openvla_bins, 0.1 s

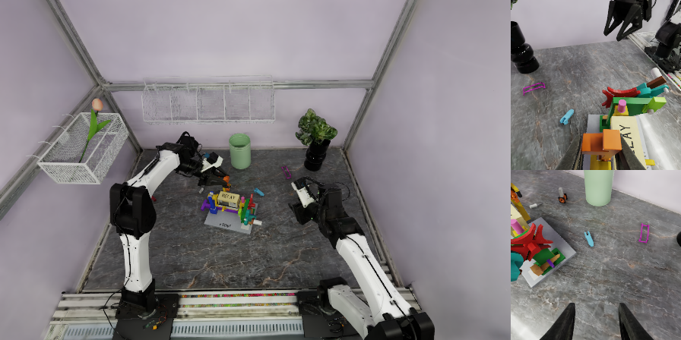R 147 120 795, -42 -14 90, 85 -42 33, 44. L -118 36 842, 91 36 21, -17 78 -60, 28. Camera 878, 0 -63 -77

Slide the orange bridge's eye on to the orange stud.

128 128 128 128 128 128 121 127 128 130 128 129 127 0
